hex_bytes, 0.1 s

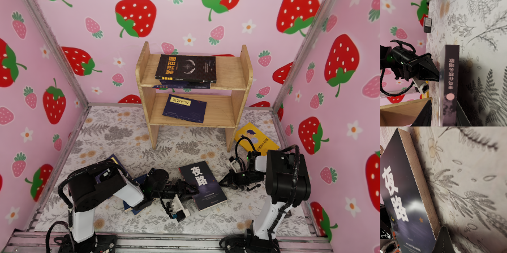R 154 861 369, -77 64 4, 64 77 -3, 0. L 31 819 308, 94 34 6, -33 93 -17, 27. Camera 872, 1 77 64, 100 -1 0

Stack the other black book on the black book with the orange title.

7FE8037D9800800800FFF8078207FD7FF8017F7FFF
